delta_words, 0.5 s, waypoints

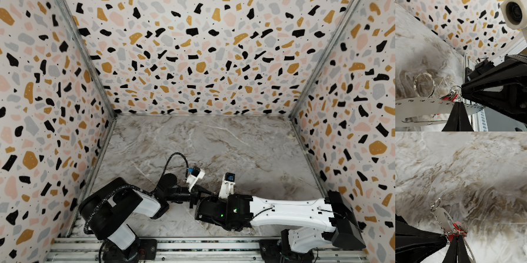R 98 723 280, -2 74 67, 97 17 -15, 2. L 68 735 288, 100 9 -1, 5 -66 -75, 2. Camera 875, 1 76 64, 100 -2 0

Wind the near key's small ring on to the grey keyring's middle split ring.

R left 1 up 1 near 5 tipnear 14 tipleft 3 close 2 L left 1 down 8 near 5 tipaway 8 cw 6 close 2
